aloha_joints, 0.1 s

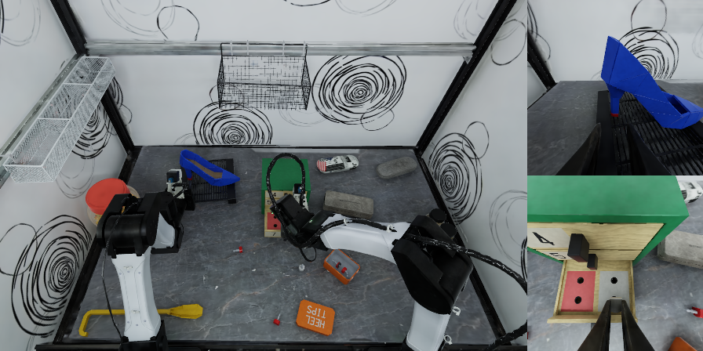R joints 45 107 66 -19 29 38, 364 -49 80, 66 -2 -75, -2 -100 2, 15. L joints 3 127 45 72 5 2, 510 317 70, 98 -4 -17, -4 -100 0, 35. Camera -117 58 861, 64 -1 -76, 0 -100 1
[0.058, 2.211, 0.785, 1.250, 0.093, 0.027, 0.38, 0.781, 1.870, 1.160, -0.329, 0.504, 0.668, 0.16]

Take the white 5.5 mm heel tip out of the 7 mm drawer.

[0.058, 2.211, 0.785, 1.250, 0.093, 0.027, 0.38, 0.772, 1.897, 1.185, -0.355, 0.471, 0.678, 0.08]
